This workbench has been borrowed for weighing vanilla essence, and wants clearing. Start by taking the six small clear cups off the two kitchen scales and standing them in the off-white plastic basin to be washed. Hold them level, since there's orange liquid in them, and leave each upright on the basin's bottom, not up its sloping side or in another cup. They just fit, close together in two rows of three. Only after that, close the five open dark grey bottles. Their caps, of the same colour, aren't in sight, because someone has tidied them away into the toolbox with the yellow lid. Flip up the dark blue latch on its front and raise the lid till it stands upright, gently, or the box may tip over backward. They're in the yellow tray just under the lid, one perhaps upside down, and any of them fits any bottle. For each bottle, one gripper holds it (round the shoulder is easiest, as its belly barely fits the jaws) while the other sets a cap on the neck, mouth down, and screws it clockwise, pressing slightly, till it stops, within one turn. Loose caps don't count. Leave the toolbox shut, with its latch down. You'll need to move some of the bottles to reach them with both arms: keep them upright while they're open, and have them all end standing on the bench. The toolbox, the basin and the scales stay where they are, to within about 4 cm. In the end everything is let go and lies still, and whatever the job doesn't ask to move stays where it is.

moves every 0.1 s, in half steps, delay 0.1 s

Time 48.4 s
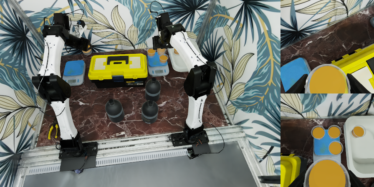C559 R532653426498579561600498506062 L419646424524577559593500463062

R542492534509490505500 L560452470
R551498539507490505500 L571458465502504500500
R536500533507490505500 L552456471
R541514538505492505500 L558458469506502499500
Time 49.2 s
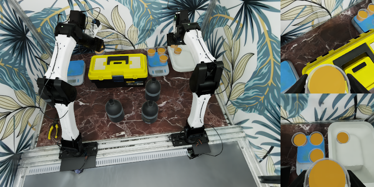C559 R551657435498578562600498505062 L442644415528580554590499456062

R535538541506490503500 L558480487512500498500
R544542548505490505500 L569488485510500497500
R533538541505490505500 L552480491512500498500
R539540541505492505500 L558478489513500496500
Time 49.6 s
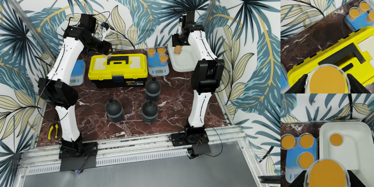C559 R558661439498578562600498506062 L451646413528580553589499454062

R539538543506490503500 L558476487515500496500
R546540548508490503500 L567480483513500496500
R533534541506490503500 L550476488513500496500
R538526545508492503500 L558476487513500496500
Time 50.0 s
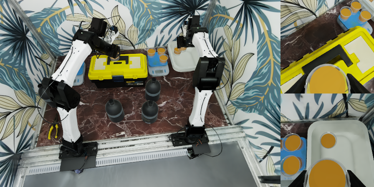C559 R567669443498580561600498506062 L462649409530580552587499451062

R540518550512490504500 L560480486513500496500
R545514556514490504500 L565484484511500495500
R538514547512492504500 L552484487511500495500
R533514541512492504500 L548480490511500495500
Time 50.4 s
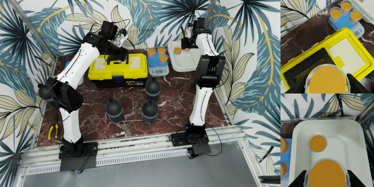C559 R576675448498580560600498506062 L473650406532579552586499448062

R521508537512490504500 L537484497511498495500
R517504539512490504500 L533486498508498497500
R515502538512490504500 L526488501508498497500
R516502532510492503500 L524492501506498497500
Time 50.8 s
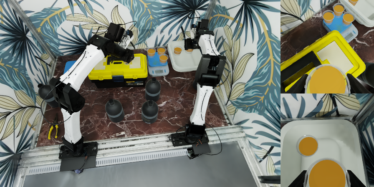C559 R582679451498579561600498506062 L480650403533578553585499447062

R511502528510492503500 L524494503506498497500
R507500525510492503500 L520496505506498497500
R505500525510492503500 L519498507506498499500
R507500527510492503500 L519500507
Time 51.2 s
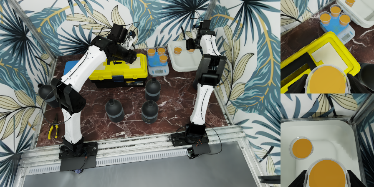C559 R585681452497579561600498506062 L483649402534577553585499447062

R509500527510492503500 L519502507
R505498525510494503500 L515502508
R499494520509494505500 L511502511
R493492519509492505500 L506502515
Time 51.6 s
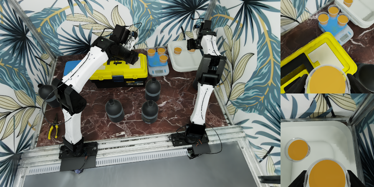C559 R587682453498579561600498506062 L485649401534577553584500446062

R493492519510492503500 L504502515
R493490519510494503500 L506502515
R493492519508494503500 L506502515
R496494516508494503500 L504502513
